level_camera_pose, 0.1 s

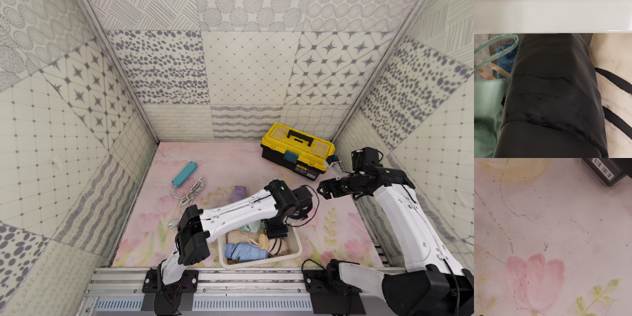R 374 596 332, -11 91 39, 97 0 26, 88. L 132 649 199, 4 100 0, 15 0 -99, 65. Camera 800, 0 77 63, 100 -1 0
R594649333489591539597500526088 L533662300504600500515500401065

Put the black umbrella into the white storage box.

R594649333489591539596500526089 L526644302520597510524505403066
